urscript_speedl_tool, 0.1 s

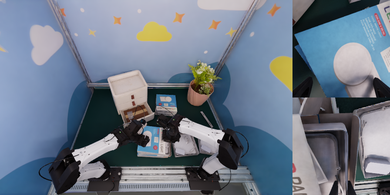R 160 793 301, 0 100 -2, 99 -1 -13, 12. L -14 786 321, 48 82 31, 80 -26 -54, 92. Camera 897, 1 76 65, 100 -1 0

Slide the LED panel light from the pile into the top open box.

speedl(in_tool([0.014, 0.005, -0.089, 0.27, 0.14, -0.34]), a=5) # right
rq_move(225) # right
speedl(in_tool([0.000, 0.000, 0.000, 0.00, 0.00, 0.00]), a=5) # left
rq_move(0) # left
